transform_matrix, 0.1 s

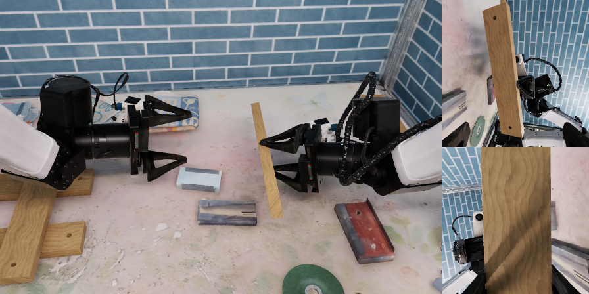R 360 -112 112, 38 87 -30, -17 -25 -95, 58. L 363 44 152, 23 -97 -12, 5 -11 99, 93. Camera -124 1 561, 75 -4 -66, -3 -100 3
right matrix: 0.906 -0.175 0.384 0.360 -0.418 -0.252 0.873 -0.112 -0.056 -0.952 -0.301 0.112; gripper: 0.058
left matrix: 0.972 0.053 0.231 0.363 0.236 -0.114 -0.965 0.044 -0.025 0.992 -0.123 0.152; gripper: 0.093

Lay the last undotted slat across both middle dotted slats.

right matrix: 0.924 -0.006 0.383 0.352 -0.382 -0.098 0.919 -0.078 0.032 -0.995 -0.092 0.164; gripper: 0.018
left matrix: 0.973 0.002 0.230 0.369 0.230 -0.025 -0.973 0.019 0.004 1.000 -0.024 0.169; gripper: 0.094
